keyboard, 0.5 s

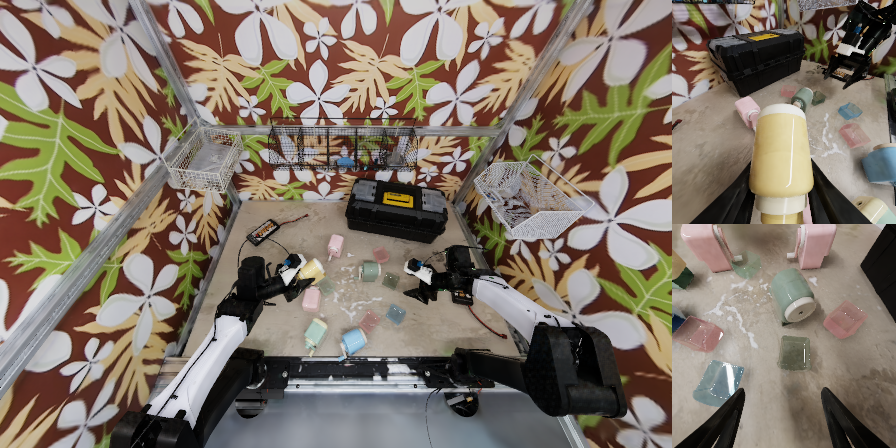R 260 711 301, -65 72 25, 37 1 93, 77. L -90 630 297, 76 40 51, 56 0 -83, 47. Camera 795, 0 78 63, 100 0 0

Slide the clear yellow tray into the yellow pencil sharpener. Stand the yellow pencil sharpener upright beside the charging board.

R> d10 f4 w10 e1 l1 L> a43 f23 w54 q13 x46
